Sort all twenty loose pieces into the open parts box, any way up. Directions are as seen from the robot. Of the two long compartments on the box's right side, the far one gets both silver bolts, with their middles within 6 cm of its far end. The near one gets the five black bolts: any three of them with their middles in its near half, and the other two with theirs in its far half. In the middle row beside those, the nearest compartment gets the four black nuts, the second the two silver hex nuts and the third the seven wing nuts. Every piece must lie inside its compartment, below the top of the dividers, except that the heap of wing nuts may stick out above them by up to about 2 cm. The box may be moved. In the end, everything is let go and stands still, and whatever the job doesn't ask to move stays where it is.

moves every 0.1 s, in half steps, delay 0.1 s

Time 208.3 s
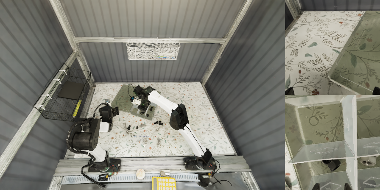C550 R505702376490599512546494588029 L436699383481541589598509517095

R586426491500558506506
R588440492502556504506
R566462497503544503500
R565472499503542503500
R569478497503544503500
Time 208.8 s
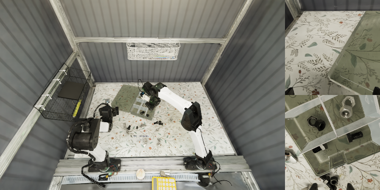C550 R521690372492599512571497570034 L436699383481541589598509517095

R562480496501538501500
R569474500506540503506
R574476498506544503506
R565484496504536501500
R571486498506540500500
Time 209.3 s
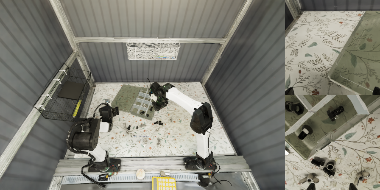C550 R534688368495599512585498552040 L436699383481541589598509517095

R575492500507542501500
R566496497506536500500
R572498500506540500500
R574502501507542501500
R564508500506536500500
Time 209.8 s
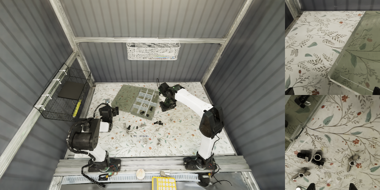C550 R547688365497599513595499532040 L436699383481541589598509517095

R568516501506540500500
R565524504507544501500
R562542504507550501500
R555544512507554501500
R533530518510542501500
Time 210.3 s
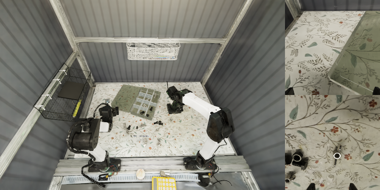C550 R561694362500599512600499506040 L436699383481541589598509517095

R515528519508530500500
R505526518507520498500
R505528515504514498500
R506532511501512496500
R507534510500510494500
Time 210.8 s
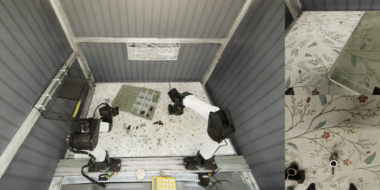C550 R562699363500599515600501491040 L436699383481541589598509517095

R506536508497508494500
R507536507497508494500
R509536505497508494500
R509536503497508494500
R507530504497506494500
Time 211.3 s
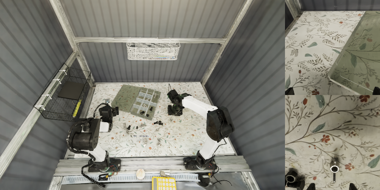C550 R562702364500599515599502487040 L436699383481541589598509517095

R509526505497506494500
R509522505498504493500
R510520504498504493500
R510518501496504493500
R510518501496504493500
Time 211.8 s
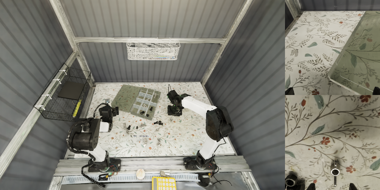C550 R562704364500599515599502486040 L436699383481541589598509517095

R510518501496502493500
R510518501496502493500
R510516501496502493500
R510516501496502493500
R510516501496502493500
R510516501496502493500
R510516501496502493500
R510512501497502494500
R506504503
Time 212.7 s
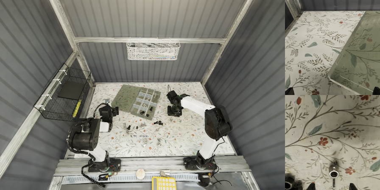C550 R563706364502599513599500485040 L436699383481541589598509517095

R502498504
R502498504
R502498504
R502498504
R500498503
R500498503
R500498503
R500498503
R500498503
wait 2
R504512507501504499500
R510524513501508499500
R510524510500506500500
R509532508
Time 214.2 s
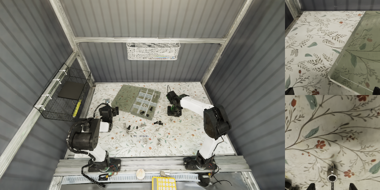C550 R563707365504599513599498484040 L436699383481541589598509517095

R507532504
R507536501500502500500
R506534500
R504530498
R500526500
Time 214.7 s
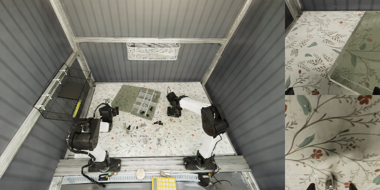C550 R564712366504599514598499482040 L436699383481541589598509517095

R498526496
R497528494
R498526493497498500500
R500520494
R501514493
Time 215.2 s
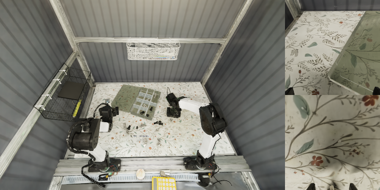C550 R564715367504599514598499481040 L436699383481541589598509517095

R501510493
R501510493
R503510491
R501510490
R501510490
R501510490
R503510491
R503510491
R501508493
R500508494
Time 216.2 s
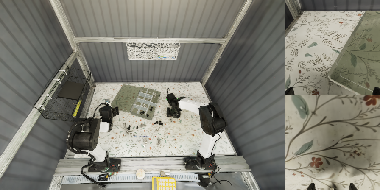C550 R564716367504599514598499481040 L436699383481541589598509517095

R500508494
R500508494
R500506494
R500506494
R500504494
R498504496
R500504497
R500504497
R501504496
R498504496
R498504496
R500502497
hold
R500502497500498500460
R498502496500498500460
R498502496500498500482
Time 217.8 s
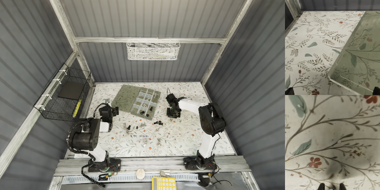C550 R564716366504599514598499481011 L436699383481541589598509517095

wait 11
R494464503506498500497
R490426507513498498497
R471412528521498492497
R452402551529498489497
R452418553528498491497
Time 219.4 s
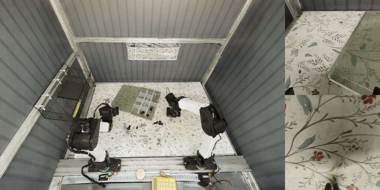C550 R562711367506598517599497483004 L436699383481541589598509517095

R457434553525502491497
R464448552520504488497
R456450560521504487497
R461456549518502490497
R460456548521502490497
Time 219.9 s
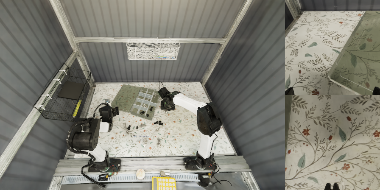C550 R551701379510594532599495485004 L436699383481541589598509517095

R459454552522504488497
R449450565525504488497
R457456553522502491497
R462456552522504491497
R462456555524504490497
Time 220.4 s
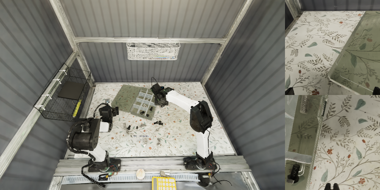C550 R542695388514589542599491486004 L436699383481541589598509517095

R448450569528504488497
R457458553524502490497
R457458550522500488497
R459458552522500485497
R448452566527498487497
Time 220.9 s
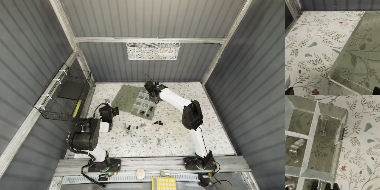C550 R532691399518583553598488485004 L436699383481541589598509517095

R461460549521498487497
R464464543525498488497
R468464545529500489497
R464460549534500491497
R463460547534500494497
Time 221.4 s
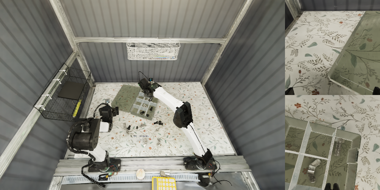C550 R523687409521575563598485486004 L436699383481541589598509517095

R472476535527502495497
R485486524520504497497
R492490517516504498497
R492492517514504500497
R492494514514504500497
